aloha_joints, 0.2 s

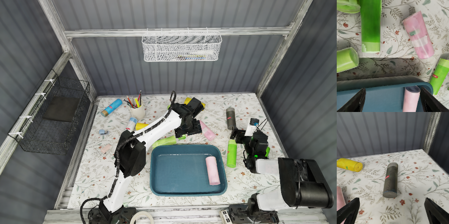R joints -5 84 18 50 0 4, 377 -336 129, 96 -9 -28, -11 -99 -7, 97. L joints -47 125 115 -62 1 -51, 350 -53 138, 21 -24 -95, 6 -96 26, 78. Camera -123 50 893, 63 0 -78, -2 -100 -2
[-0.817, 2.180, 2.010, -1.083, 0.010, -0.889, 0.80, -0.091, 1.462, 0.313, 0.874, 0.005, 0.063, 1.00]

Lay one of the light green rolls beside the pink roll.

[-0.754, 2.206, 2.046, -1.062, -0.016, -0.827, 0.80, -0.091, 1.462, 0.313, 0.874, 0.005, 0.063, 1.00]
